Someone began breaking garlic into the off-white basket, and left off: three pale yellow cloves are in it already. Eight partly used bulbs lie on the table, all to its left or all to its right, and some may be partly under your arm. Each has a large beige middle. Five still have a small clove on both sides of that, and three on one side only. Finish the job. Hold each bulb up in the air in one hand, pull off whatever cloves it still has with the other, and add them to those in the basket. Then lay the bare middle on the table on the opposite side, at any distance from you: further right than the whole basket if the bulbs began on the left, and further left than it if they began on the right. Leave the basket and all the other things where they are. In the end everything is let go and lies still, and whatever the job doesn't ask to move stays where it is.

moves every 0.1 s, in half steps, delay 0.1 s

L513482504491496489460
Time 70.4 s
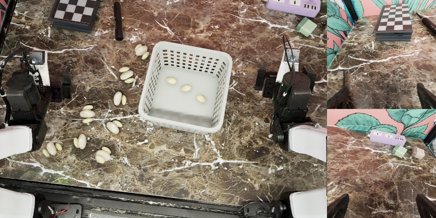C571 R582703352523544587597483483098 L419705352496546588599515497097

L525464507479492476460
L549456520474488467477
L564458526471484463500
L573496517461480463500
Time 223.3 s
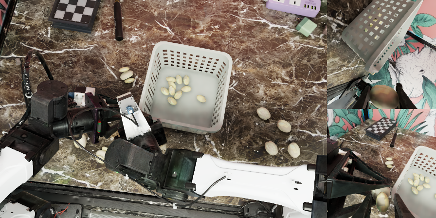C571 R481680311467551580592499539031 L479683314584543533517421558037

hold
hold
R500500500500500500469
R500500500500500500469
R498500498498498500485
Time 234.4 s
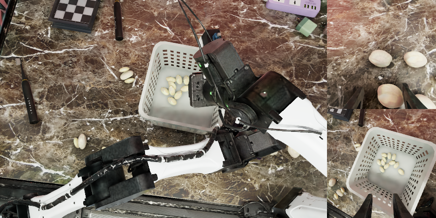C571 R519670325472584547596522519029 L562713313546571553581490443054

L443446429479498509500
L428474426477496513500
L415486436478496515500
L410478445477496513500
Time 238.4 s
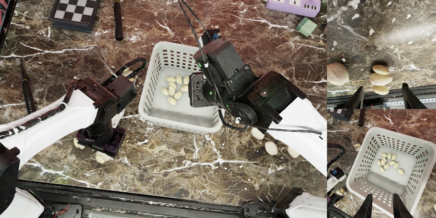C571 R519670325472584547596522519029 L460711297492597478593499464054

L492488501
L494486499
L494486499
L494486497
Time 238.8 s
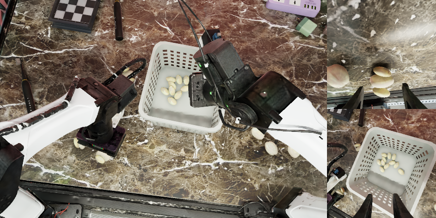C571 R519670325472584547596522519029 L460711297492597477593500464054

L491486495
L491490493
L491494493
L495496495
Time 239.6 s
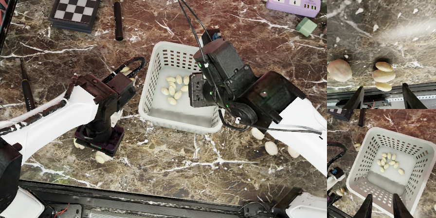C571 R519670325472584547596522519029 L459709296490596475593500464054

L502514498
L500526496
L499534494
L497538490498500498500
L499536492
L501532494
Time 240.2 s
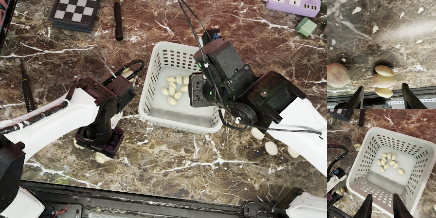C571 R519670325472584547596522519029 L459712296490596475593500464054

L501532494
L499532492
L499532492
L499524492
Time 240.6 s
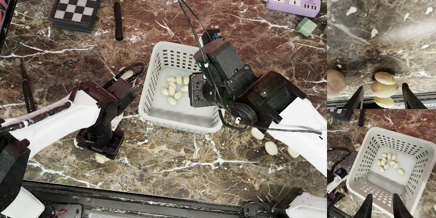C571 R519670325472584547596522519029 L458715295490596475593500464054

L501518494
L501514494
L499512494
L499512492
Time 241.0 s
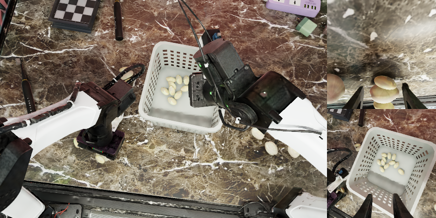C571 R519670325472584547596522519029 L459717296491597475593500464054

L499512492
L499510492
L501506496
L502502498
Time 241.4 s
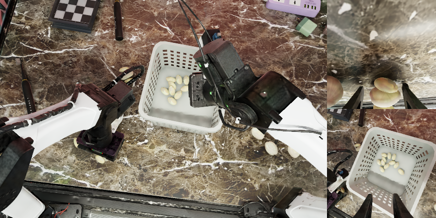C571 R519670325472584547596522519029 L458718295490596475593500464054

hold
hold
hold
hold
L498500498500500500460
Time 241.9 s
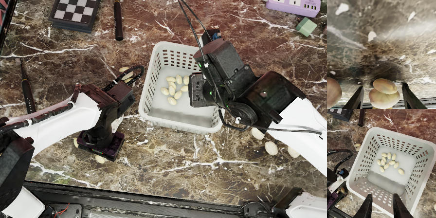C571 R519670325472584547596522519029 L458718295491596475593499464054

L500500498500500500460
L500500500500500500461
L500500500500500500461
L498500500500500500461
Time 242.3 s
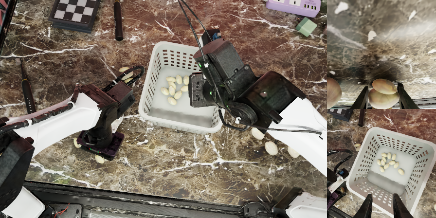C571 R519670325472584547596522519029 L458718295491596475593499464040

L500478500501496496490
L500458500503494494490
L506438501510486483490
L509424507517478474490
L516420514520472465490
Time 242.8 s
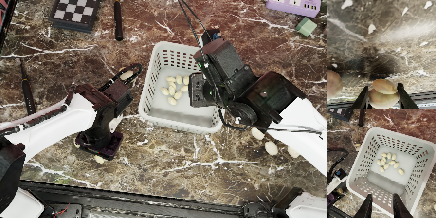C571 R519670325472584547596522519029 L459714295496597477594496466040

L520428512518468464490
L528436513514468464490
L534442518513468462490
L542442527515468458490
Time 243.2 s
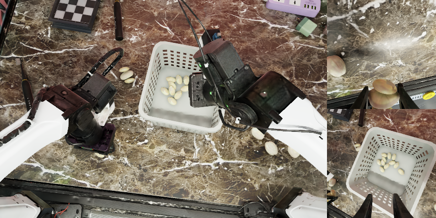C571 R519670325472584547596522519029 L461703297516598488596482479040

L546442533517468456490
R480500482503504506500 L551442536518468453490
R460500467503508512500 L555442539518468451490
R441498451506510515500 L554444542516470454490
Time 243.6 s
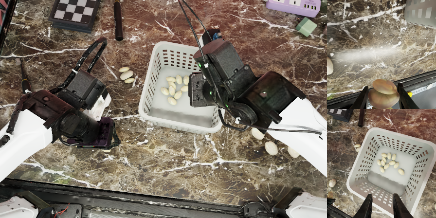C571 R518671324471583547596523518029 L466697299535594497593465492040

R432494442506512517500 L554444544516472454490
R446486454508516517500 L548448542515476460490
R448484458510518519500 L545446541515478460490
R448486456510518519500 L546444543515478460490
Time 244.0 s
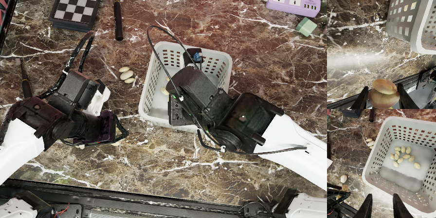C571 R506672315467581548594528517029 L472693302550586506586450502040

R450490458508516515500 L543444541515480460490
R446490456508518517500 L544442543517480458490
R445494461508518515500 L544438543517480458490
R445494463508518515500 L544438543517482460490
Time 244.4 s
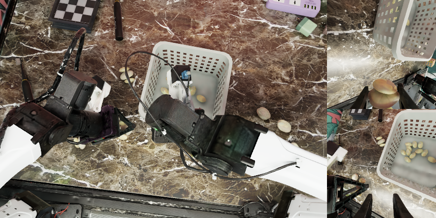C571 R497671307463577552593534514029 L477689305561578513578438509040

R452490470508516515500 L535444536495464462490
R459482479508516517500 L526452529477454465490
R464476484508516517500 L519458522466448468490
R468474488508514517500 L514462518466452470490
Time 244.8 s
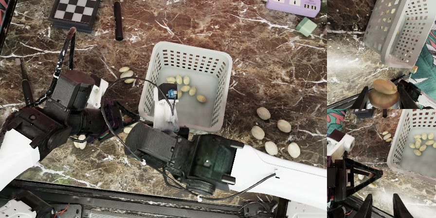C571 R490673300463575555592538510029 L480687308567572519567431527040

R477478495508510513500 L512464515477464477490
R484486504507508507500 L512466515477466477490
R489490509507506505500 L512466515477464477490
R487496512504506501500 L510466515473462477490
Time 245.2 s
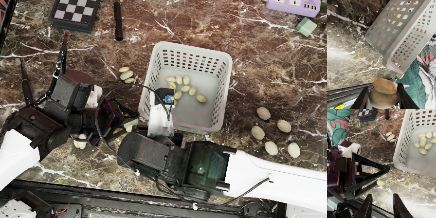C571 R487672299462572557590542507029 L480686308568571519554434553040

R490498513504504501500 L510468513473460477490
R490498515504504501500 L510468513471460477490
R490496513506504501500 L510468513475466479490
R493494511504504501500 L510470513488476483490
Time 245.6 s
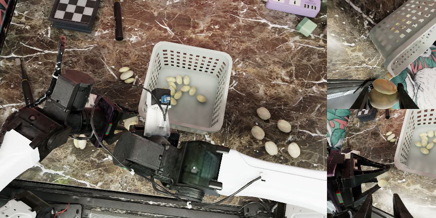C571 R485674300462572558590542507029 L480686308568571520538443573040

R497492510504504501500 L510470513498486486490
R499488510504504501500 L510470513504492487490
R499486508504504501500 L508470515509496489490
R499488508 L510470513511498491490
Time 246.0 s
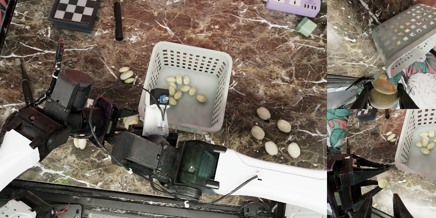C571 R485674300462572558591542507029 L481686308568571520530448580040

R499486508 L510470513511500491490
R499490506 L507472511511500491490
R500494504 L507480509507500493490
L505486505505500495490
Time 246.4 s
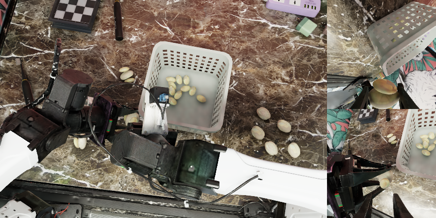C571 R484673301462571559590543506029 L481683309570568522529445578040

L502494504
hold
hold
hold
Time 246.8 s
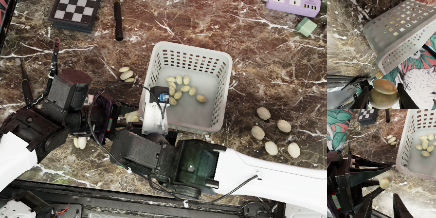C571 R484673301463571560590542506029 L482682310571566523528443577040

hold
R497510508502504500500
R494518515504510500500
R492522519506512499500
R490518519506512501500
R492508519506512503500
R492506517507512505500
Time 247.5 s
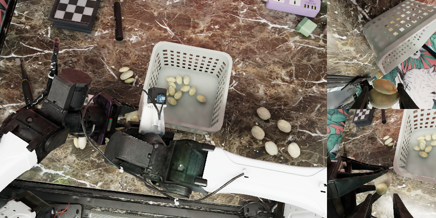C571 R484677303468571563592540502029 L482682310571566523528443577040

R492506517505510505500
R492506517505510505500
R492504515504510503500
R494500513504508503500
